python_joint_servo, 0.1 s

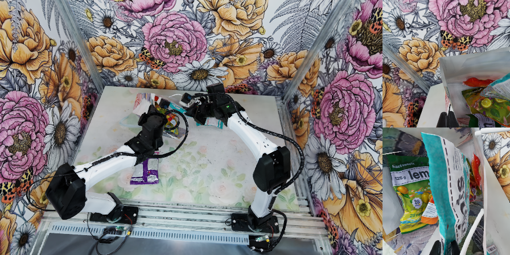R joints 30 104 97 -35 -30 -39, 390 14 259, 31 75 -59, 95 -24 20, 10. L joints -39 75 51 14 -53 25, 372 166 299, 96 24 -10, 15 -82 -55, 3. Camera -174 -12 980, 56 1 -83, 5 -100 3
right.servo_j([0.515, 1.812, 1.690, -0.610, -0.528, -0.680])
right.gripper.move(0.010)
left.servo_j([-0.687, 1.316, 0.886, 0.251, -0.924, 0.428])
left.gripper.move(0.003)

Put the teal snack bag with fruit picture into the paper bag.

right.servo_j([0.514, 1.815, 1.689, -0.588, -0.574, -0.683])
right.gripper.move(0.005)
left.servo_j([-0.687, 1.318, 0.891, 0.261, -0.926, 0.433])
left.gripper.move(0.000)
